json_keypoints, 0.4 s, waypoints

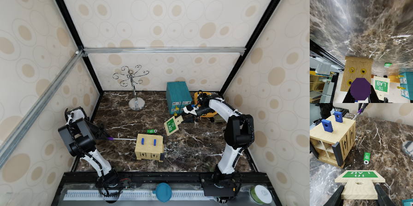R 318 -108 189, -17 88 -45, 97 23 8, 44. L 219 365 118, -12 -64 -76, 99 -6 -10, 18. Camera -137 68 883, 65 0 -76, 0 -100 1
{"right": {"points": [338.5, -212.9, 242.8, 287.3, -114.8, 186.5, 349.3, -100.3, 191.7]}, "left": {"points": [232.7, 442.5, 208.7, 237.4, 364.3, 115.9, 200.1, 366.6, 119.6]}}

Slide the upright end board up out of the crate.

{"right": {"points": [345.9, -217.5, 202.2, 311.2, -112.7, 154.1, 330.6, -107.9, 154.7]}, "left": {"points": [231.4, 441.7, 209.7, 227.6, 364.0, 117.7, 207.8, 365.2, 119.7]}}
